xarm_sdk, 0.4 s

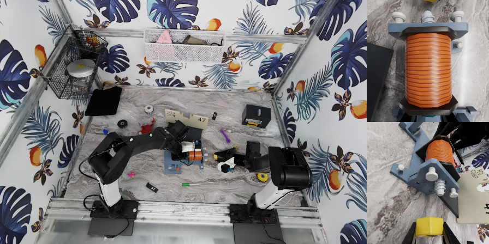R 262 -162 39, 31 87 -39, 63 12 76, 30. L 255 2 54, 4 -44 -90, -100 -9 0, 26. Camera -144 17 936, 56 0 -83, 3 -100 2
right.set_servo_cartesian([261.8, -161.8, 39.5, 117.1, -30.9, 145.8])
right.set_gripper_position(271)
left.set_servo_cartesian([255.5, 1.6, 54.2, -179.9, -26.0, -84.7])
left.set_gripper_position(241)

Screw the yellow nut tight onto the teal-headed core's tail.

right.set_servo_cartesian([268.8, -146.2, 52.9, 106.6, -29.4, 153.5])
right.set_gripper_position(139)
left.set_servo_cartesian([255.3, 1.7, 53.9, -180.0, -26.0, -84.5])
left.set_gripper_position(114)
